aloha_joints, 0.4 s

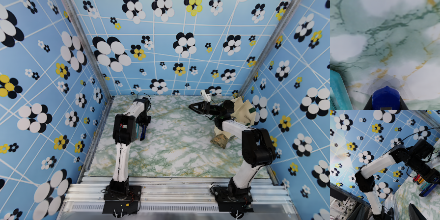R joints 9 104 63 62 -74 77, 393 -80 297, 11 99 9, 55 2 -84, 52. L joints -10 134 110 -69 0 -10, 434 230 17, -5 1 -100, 1 -100 -1, 24. Camera -120 71 885, 64 0 -77, 1 -100 0
[-0.169, 2.335, 1.923, -1.199, 0.002, -0.181, 0.27, 0.160, 1.814, 1.101, 1.075, -1.289, 1.345, 0.56]

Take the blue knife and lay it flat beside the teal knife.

[-0.170, 2.333, 1.900, -1.143, 0.008, -0.173, 0.15, 0.160, 1.814, 1.101, 1.075, -1.289, 1.345, 0.57]
